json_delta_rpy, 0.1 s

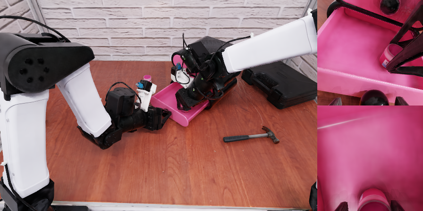R 369 -47 49, 35 26 -90, 59 -80 0, 44. L 335 38 41, 64 -67 -37, -59 -74 32, 56. Camera -128 33 502, 73 2 -68, 2 -100 -1

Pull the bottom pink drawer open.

{"right": {"position": {"x": -2.3, "y": -1.3, "z": 6.5}, "rotation": {"roll": 0.5, "pitch": -0.9, "yaw": -0.3}}, "left": {"position": {"x": 0.7, "y": 4.9, "z": 8.3}, "rotation": {"roll": 0.5, "pitch": 0.3, "yaw": 0.0}, "grip": 0.64}}
